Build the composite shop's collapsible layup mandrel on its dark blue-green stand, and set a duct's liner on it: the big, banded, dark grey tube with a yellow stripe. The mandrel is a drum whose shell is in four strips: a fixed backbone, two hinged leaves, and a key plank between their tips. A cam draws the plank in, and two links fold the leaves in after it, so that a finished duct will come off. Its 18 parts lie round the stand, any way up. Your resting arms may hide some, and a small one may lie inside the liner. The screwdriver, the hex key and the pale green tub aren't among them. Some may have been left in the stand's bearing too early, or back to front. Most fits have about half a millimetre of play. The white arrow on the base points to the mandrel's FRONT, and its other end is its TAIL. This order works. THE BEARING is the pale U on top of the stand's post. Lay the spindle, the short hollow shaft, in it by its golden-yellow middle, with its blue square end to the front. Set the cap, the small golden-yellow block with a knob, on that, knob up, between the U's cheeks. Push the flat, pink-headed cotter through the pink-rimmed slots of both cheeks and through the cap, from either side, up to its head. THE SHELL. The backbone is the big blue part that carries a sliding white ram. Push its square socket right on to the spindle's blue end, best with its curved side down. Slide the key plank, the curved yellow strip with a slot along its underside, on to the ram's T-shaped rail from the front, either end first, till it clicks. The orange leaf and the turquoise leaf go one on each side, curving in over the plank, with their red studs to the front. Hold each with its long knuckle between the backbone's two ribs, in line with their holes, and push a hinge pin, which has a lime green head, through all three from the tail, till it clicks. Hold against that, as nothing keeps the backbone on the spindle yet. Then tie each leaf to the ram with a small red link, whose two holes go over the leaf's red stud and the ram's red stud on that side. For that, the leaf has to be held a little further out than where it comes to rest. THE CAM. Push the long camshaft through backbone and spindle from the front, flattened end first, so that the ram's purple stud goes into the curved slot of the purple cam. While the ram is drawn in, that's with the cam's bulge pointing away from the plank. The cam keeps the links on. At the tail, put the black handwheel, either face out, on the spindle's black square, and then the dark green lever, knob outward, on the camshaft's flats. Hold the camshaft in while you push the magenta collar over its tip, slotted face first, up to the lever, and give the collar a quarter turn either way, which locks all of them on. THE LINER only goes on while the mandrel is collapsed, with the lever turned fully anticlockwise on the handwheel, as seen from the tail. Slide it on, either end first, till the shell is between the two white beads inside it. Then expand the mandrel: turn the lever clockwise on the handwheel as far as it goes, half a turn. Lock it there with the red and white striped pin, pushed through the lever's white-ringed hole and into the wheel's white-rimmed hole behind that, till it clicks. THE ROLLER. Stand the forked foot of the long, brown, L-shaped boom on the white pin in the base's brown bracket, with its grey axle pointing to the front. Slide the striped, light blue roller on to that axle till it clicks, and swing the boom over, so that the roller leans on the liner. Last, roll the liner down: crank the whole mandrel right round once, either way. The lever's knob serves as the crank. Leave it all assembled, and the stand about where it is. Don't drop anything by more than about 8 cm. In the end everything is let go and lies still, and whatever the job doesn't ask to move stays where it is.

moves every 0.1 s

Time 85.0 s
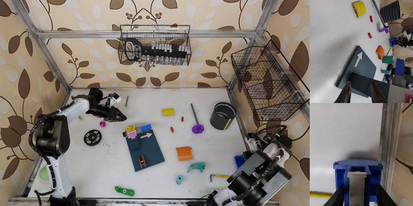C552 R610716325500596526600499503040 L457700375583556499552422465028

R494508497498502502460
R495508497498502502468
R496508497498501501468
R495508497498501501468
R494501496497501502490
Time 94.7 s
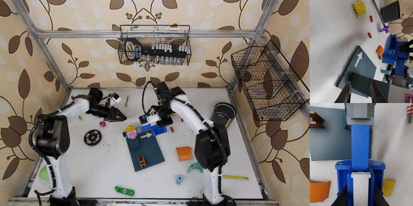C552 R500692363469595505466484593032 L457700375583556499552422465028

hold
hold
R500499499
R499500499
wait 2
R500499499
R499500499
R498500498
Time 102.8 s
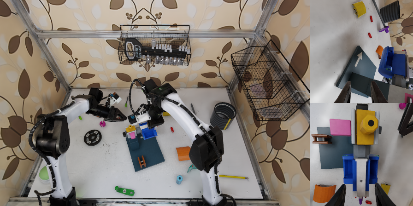C552 R489682357469595504465484592043 L457700375583556499552422465028

hold
hold
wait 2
R506493507502508502506
R513486515504516504506
R519483524506523506510
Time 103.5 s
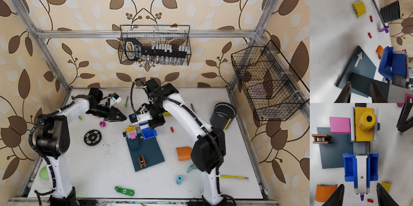C552 R492681358468595507471483594050 L457700375583556499552422465028

R522481531508528507507
R521488536508529506510
R519493538507530506507
R518500540507530506510
R519503542507531506506
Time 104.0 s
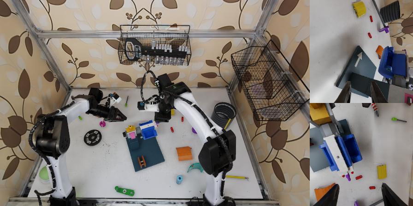C552 R501678368468592523504477597066 L457700375583556499552422465028

R520504544507531506509
R519504546508532507507
R519508546508532508510
R519512545507532508507
R519514545507532509510
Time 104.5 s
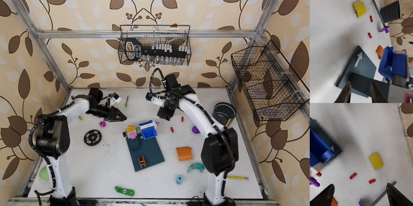C552 R509683379473589537539475589081 L457700375583556499552422465028

R518516547507532509507
R517523545506532509508
R516528544506531509505
R515536541504531510500
R514540539504531510500
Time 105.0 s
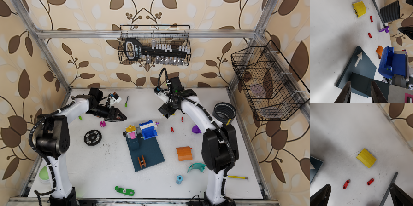C552 R515691390480585548569477569090 L457700375583556499552422465028

R513540536504531511500
R511539534505531512500
R508538530506531513500
R507537527506531513500
R504535522506528513500
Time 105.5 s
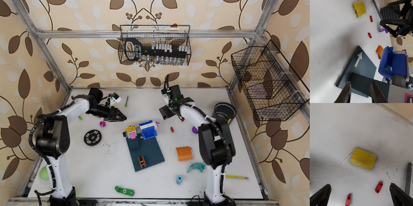C552 R518705395486583554589487543090 L457700375583556499552422465028

R502532518506525512500
R500527516505521510500
R499522514505517508500
R498519512505514506500
R497518509504511505500
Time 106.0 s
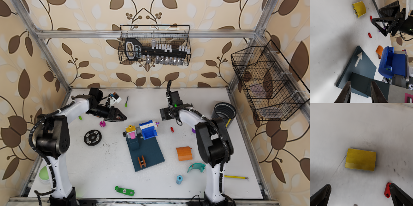C552 R519713395489581557597496524090 L457700375583556499552422465028

R496517507503510504500
R497517508503509503500
R497517507503508502500
R498519506502508502500
R498517506502507501500
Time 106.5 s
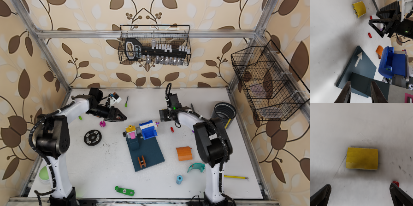C552 R518716395490581558598500518090 L457700375583556499552422465028

R499514507502506501500
R499512508502505500500
R499511508502504500500
R499511508502503499500
R499511508502503499500
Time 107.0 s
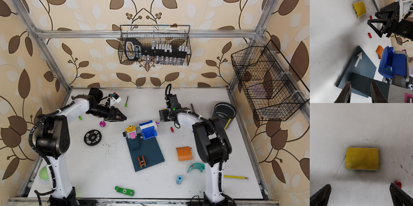C552 R518718395491581558599500515090 L457700375583556499552422465028

R499509506502503499500
R500503505
R500498504
R500497503
hold
